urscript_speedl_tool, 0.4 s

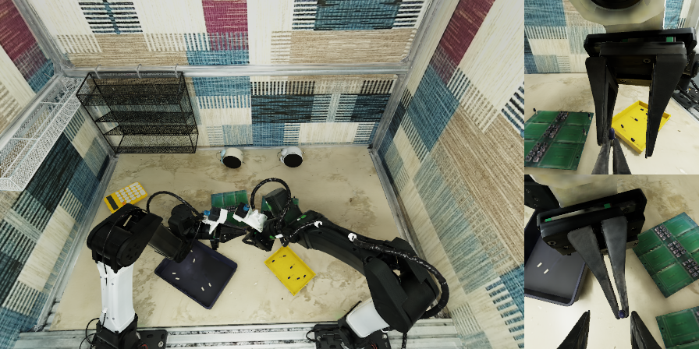R -46 766 390, -70 69 19, 32 6 95, 37. L -67 771 404, 100 0 -5, -5 -1 -100, 3. Camera 884, 0 77 63, 100 1 0

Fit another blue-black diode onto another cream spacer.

speedl(in_tool([0.001, 0.000, -0.001, 0.01, 0.00, -0.01]), a=5) # right
rq_move(156) # right
speedl(in_tool([0.000, 0.000, 0.000, 0.00, 0.00, 0.00]), a=5) # left
rq_move(255) # left
